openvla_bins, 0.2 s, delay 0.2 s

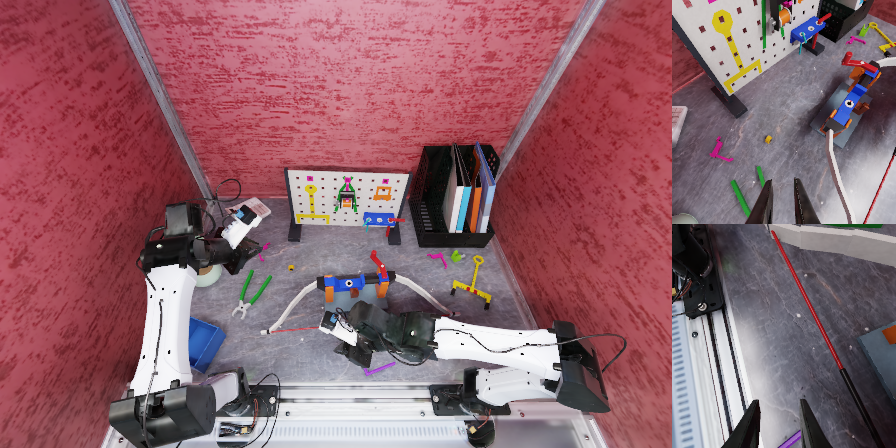R 12 306 712, -61 40 68, 28 -70 66, 27. L -202 60 704, 54 0 84, 70 56 -45, 17. Camera 879, 2 -63 -77

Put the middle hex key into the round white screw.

135 139 130 120 151 143 74 128 128 128 128 128 128 42
